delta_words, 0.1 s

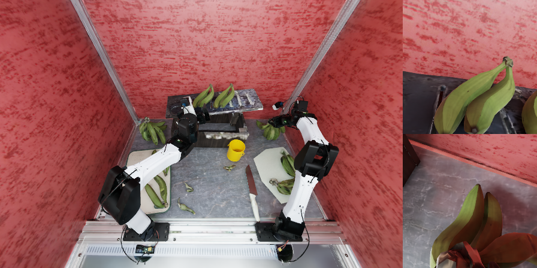R 467 636 631, -26 71 65, 93 0 37, 26. L -26 439 527, 8 -4 100, 95 -30 -9, 90. Camera 797, 1 77 63, 100 -1 0

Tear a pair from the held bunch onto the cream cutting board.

R left 8 up 34 near 8 tipaway 0 close 8 L right 0 open 1
